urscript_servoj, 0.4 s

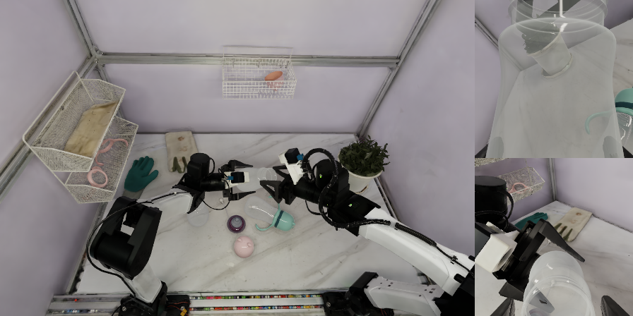R joints 34 66 48 0 -17 1, 291 -40 272, 58 76 -29, 77 -63 -10, 69. L joints -23 94 49 27 53 46, 333 15 198, 20 -96 -19, -86 -8 -51, 78. Camera -143 82 870, 65 -3 -76, -2 -100 2
servoj([0.5960, 1.1457, 0.8441, 0.0010, -0.2948, 0.0165]) # right
rq_move(67) # right
servoj([-0.4079, 1.6395, 0.8552, 0.4728, 0.9295, 0.7996]) # left
rq_move(42) # left

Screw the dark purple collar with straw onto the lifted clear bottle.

servoj([0.5431, 0.9948, 0.8252, -0.1633, -0.3668, -0.0585]) # right
rq_move(64) # right
servoj([-0.4005, 1.6349, 0.8532, 0.4642, 0.9376, 0.7973]) # left
rq_move(153) # left
